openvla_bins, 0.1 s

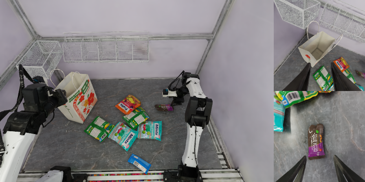R 240 71 985, -42 55 72, -2 -80 60, 67. L -376 17 675, -16 -33 93, 92 -39 1, 50. Camera 881, 0 -64 -77

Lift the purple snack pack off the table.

128 128 128 129 127 128 174 128 128 128 128 128 128 129
